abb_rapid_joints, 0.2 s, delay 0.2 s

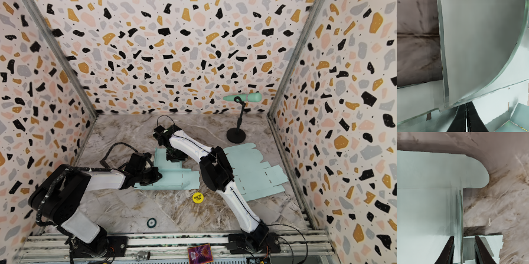R joints 45 140 128 -78 13 42, 367 -2 61, 17 -17 -97, 2 -98 18, 24. L joints -26 95 35 5 16 -38, 297 105 15, 39 -51 -77, 0 -84 55, 0. Camera -142 -67 858, 66 -3 -75, -2 -100 1
T_ROB_R: MoveAbsJ [44.6,140.5,128.4,-78.0,13.3,42.2], vmax, fine, tool0;
T_ROB_R: g_MoveTo 23.6;
T_ROB_L: MoveAbsJ [-26.1,94.6,35.3,5.1,16.3,-38.3], vmax, fine, tool0;
T_ROB_L: g_MoveTo 0.0;

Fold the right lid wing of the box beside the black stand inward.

T_ROB_R: MoveAbsJ [45.2,129.3,119.0,-69.9,13.3,43.4], vmax, fine, tool0;
T_ROB_R: g_MoveTo 24.4;
T_ROB_L: MoveAbsJ [-26.1,94.5,35.1,2.7,15.9,-38.0], vmax, fine, tool0;
